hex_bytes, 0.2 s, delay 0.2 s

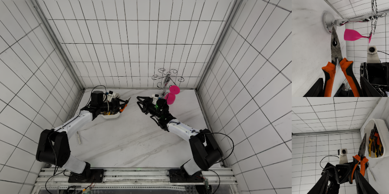R -43 626 498, -78 5 62, -2 99 -10, 45. L -147 677 497, 85 38 37, 42 -90 -4, 58. Camera 899, 0 76 65, 100 0 0

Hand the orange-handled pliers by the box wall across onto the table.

7FF80A7FD8058067FC8637BE83482B7998257B2D14
